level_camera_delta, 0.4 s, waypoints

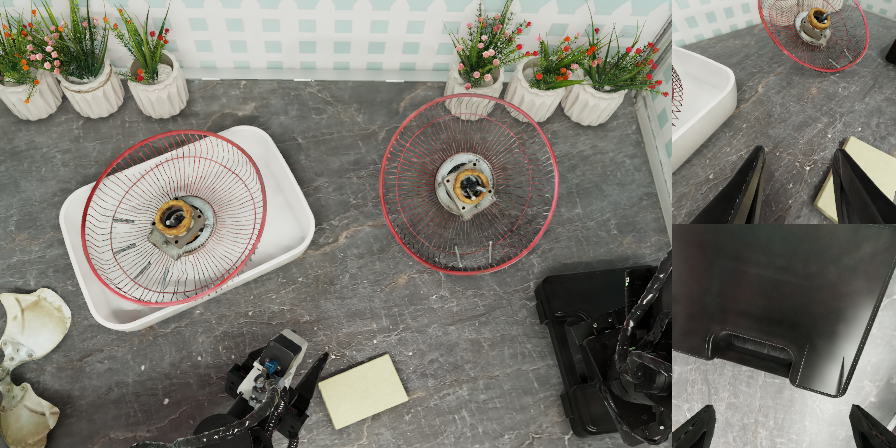R 349 740 156, 17 96 21, 34 14 -93, 92. L -22 742 183, 53 26 81, 82 5 -56, 42. Camera 867, 2 90 43, 100 -2 0

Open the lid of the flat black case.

R504504472481525507500 L570490480504516492489
